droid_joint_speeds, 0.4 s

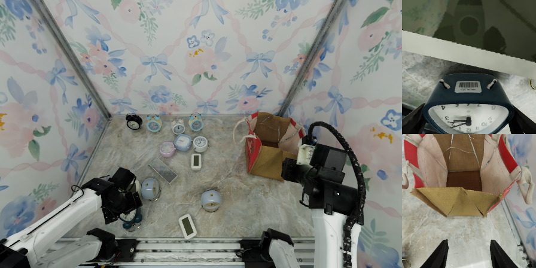R joints -19 49 65 -61 -4 -3, 230 -372 273, 67 -17 -72, -24 -97 0, 49. L joints -18 64 33 -60 0 -49, 134 262 45, -2 1 -100, 52 -86 -2, 92. Camera -46 -48 796, 63 0 -78, 0 -100 0

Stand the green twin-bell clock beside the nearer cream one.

[0.00, 0.00, 0.00, 0.00, 0.00, 0.00, 0.46, 0.04, 0.04, 0.00, 0.04, 0.00, 0.04, 0.00]
